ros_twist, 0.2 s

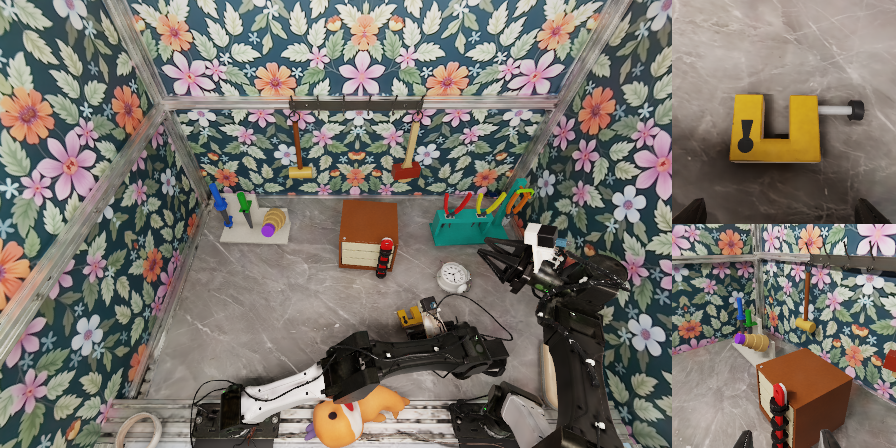R 268 -253 338, 62 79 -1, 79 -62 0, 33. L 202 -161 52, 67 18 -72, 27 -96 1, 77. Camera -119 66 889, 64 1 -77, 0 -100 -1

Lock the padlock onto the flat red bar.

right_twist: {linear: {x: 0.000, y: 0.000, z: 0.000}, angular: {x: 0.00, y: 0.00, z: 0.00}}
right_gripper: {position: 0.033}
left_twist: {linear: {x: -0.002, y: -0.002, z: -0.003}, angular: {x: 0.01, y: -0.01, z: 0.00}}
left_gripper: {position: 0.078}
